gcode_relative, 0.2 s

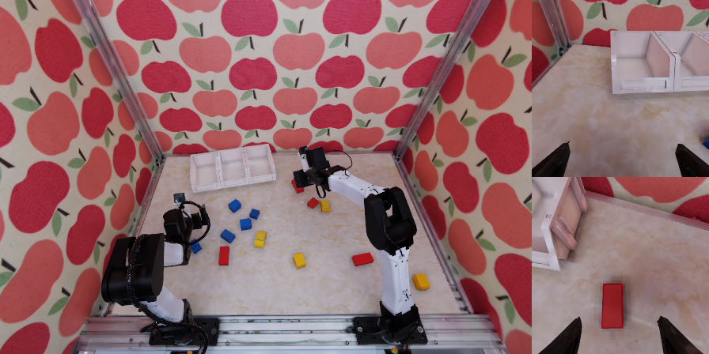R 534 -97 94, 64 20 -74, 32 -95 1, 70. L 392 344 84, 93 7 -37, 9 -100 4, 94. Camera -126 43 883, 64 2 -77, 0 -100 -2

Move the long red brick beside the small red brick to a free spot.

T1 G91 G1 X1.1 Y2.6 Z-0.8 A0.1 B0.0 C-0.3 S69.4
